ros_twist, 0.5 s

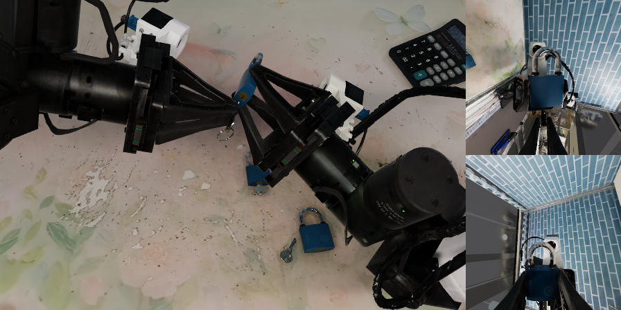R 234 -22 314, 64 69 34, 0 45 -90, 37. L 198 8 322, 1 -96 -28, 6 -28 96, 9. Camera -117 -12 716, 56 2 -83, 2 -100 -1

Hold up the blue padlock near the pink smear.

right_twist: {linear: {x: 0.000, y: 0.000, z: 0.000}, angular: {x: 0.00, y: 0.00, z: 0.00}}
right_gripper: {position: 0.000}
left_twist: {linear: {x: 0.005, y: -0.001, z: 0.000}, angular: {x: 0.00, y: 0.00, z: 0.00}}
left_gripper: {position: 0.003}
